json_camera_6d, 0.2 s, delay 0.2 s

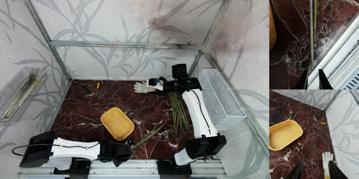R 87 -5 700, -79 8 61, 9 -97 24, 44. L -83 406 751, 21 49 85, 60 62 -51, 21. Camera 895, 3 -64 -77
{"right": {"position": [0.087, -0.005, 0.700], "rotation": [-0.612, -0.243, -0.753, 0.086, -0.966, 0.242], "gripper": 0.044}, "left": {"position": [-0.083, 0.406, 0.751], "rotation": [0.773, -0.612, 0.165, 0.598, 0.619, -0.509], "gripper": 0.021}}

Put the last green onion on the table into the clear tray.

{"right": {"position": [0.075, -0.006, 0.691], "rotation": [-0.562, -0.230, -0.795, 0.059, -0.969, 0.239], "gripper": 0.045}, "left": {"position": [-0.089, 0.412, 0.756], "rotation": [0.778, -0.595, 0.201, 0.605, 0.623, -0.497], "gripper": 0.021}}
